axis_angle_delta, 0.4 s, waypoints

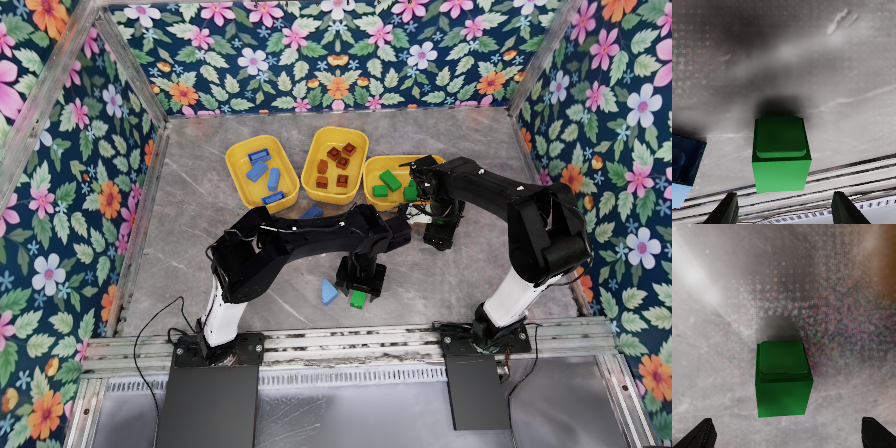R 256 -251 58, -3 -26 -97, 90 -44 9, 82. L 107 -21 55, -29 3 -96, -31 -95 7, 53. Camera -156 36 896, 48 -1 -88, -4 -100 -1

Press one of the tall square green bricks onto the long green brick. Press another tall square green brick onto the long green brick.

right position: 0.0 0.0 -0.7; rotation: -0.25 0.91 -0.34 1.5; gripper: 5.3
left position: -0.2 0.1 -2.0; rotation: 0.88 0.35 -0.31 2.9; gripper: 5.3
